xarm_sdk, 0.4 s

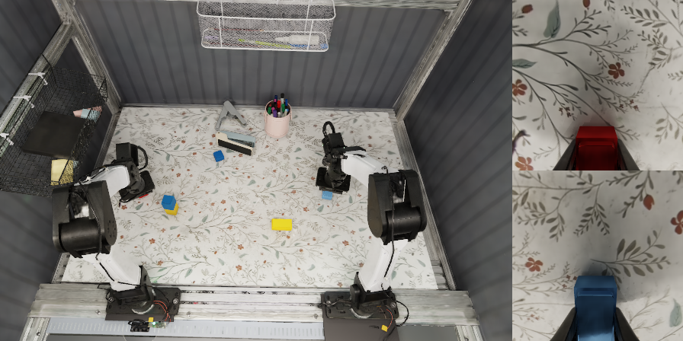R 367 -252 23, 16 -4 -99, -21 -98 0, 31. L 347 386 20, 30 16 -94, 48 -88 0, 31. Camera -155 -9 940, 54 1 -84, 2 -100 1
right.set_servo_cartesian([366.8, -252.4, 23.0, 179.9, -9.7, -12.2])
right.set_gripper_position(285)
left.set_servo_cartesian([346.5, 386.3, 20.5, 179.9, -19.7, 28.5])
left.set_gripper_position(288)

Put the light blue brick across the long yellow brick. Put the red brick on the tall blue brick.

right.set_servo_cartesian([348.5, -231.5, 54.7, 179.8, -9.4, -10.8])
right.set_gripper_position(83)
left.set_servo_cartesian([339.8, 374.3, 64.3, 180.1, -19.6, 23.7])
left.set_gripper_position(86)
